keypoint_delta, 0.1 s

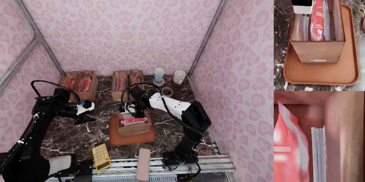R -16 763 395, -37 93 4, -16 -10 98, 6. L -228 649 324, 78 62 11, 14 0 -99, 40. Camera 881, 1 79 61, 100 -1 0

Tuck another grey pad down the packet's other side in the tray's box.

R500500500502502485498498515 L500500500501500496499500505
